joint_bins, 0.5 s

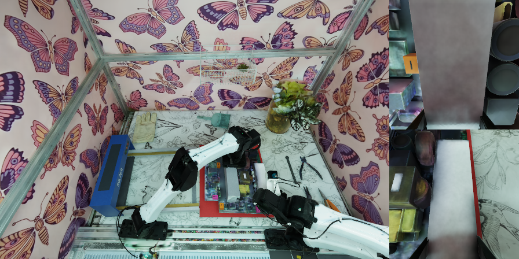R joints 66 42 27 -52 38 55, 158 -206 97, 69 3 -73, 3 -100 -1, 48. L joints -55 138 132 -84 -3 -56, 277 -70 91, 5 2 -100, 3 -100 -2, 49. Camera -154 45 885, 63 7 -77, 7 -100 -4

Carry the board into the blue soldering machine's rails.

128 128 128 129 128 128 8 128 126 130 126 126 127 13
